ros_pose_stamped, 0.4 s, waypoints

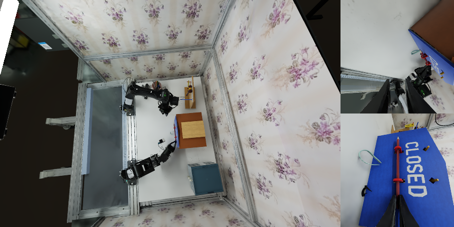R 397 -93 88, 70 70 -14, 20 0 98, 6. L 336 140 174, -9 -40 -91, 76 -62 20, 30. Camera 352 -168 1279, 3 27 -96, 99 -11 0
right_pose: {position: {x: 0.3969, y: -0.0932, z: 0.0877}, orientation: {x: 0.339, y: 0.676, z: 0.621, w: 0.206}}
right_gripper: {position: 0.0057}
left_pose: {position: {x: 0.3360, y: 0.1396, z: 0.1745}, orientation: {x: 0.891, y: 0.401, z: -0.128, w: 0.168}}
left_gripper: {position: 0.0295}

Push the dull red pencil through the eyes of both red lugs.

right_pose: {position: {x: 0.3978, y: -0.0936, z: 0.0871}, orientation: {x: 0.342, y: 0.673, z: 0.622, w: 0.205}}
right_gripper: {position: 0.0223}
left_pose: {position: {x: 0.3355, y: 0.1398, z: 0.1743}, orientation: {x: 0.892, y: 0.400, z: -0.129, w: 0.164}}
left_gripper: {position: 0.0300}
